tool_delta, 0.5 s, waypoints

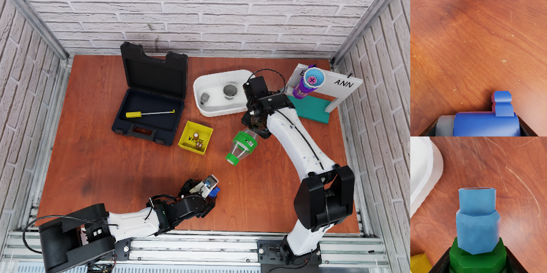R 184 798 327, 11 97 20, 79 4 -61, 44. L 11 896 124, 53 69 50, 69 0 -73, 70. Camera 911, 1 94 34, 100 -1 0

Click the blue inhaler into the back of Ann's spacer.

R500501500500500500456 L564486467510500496459
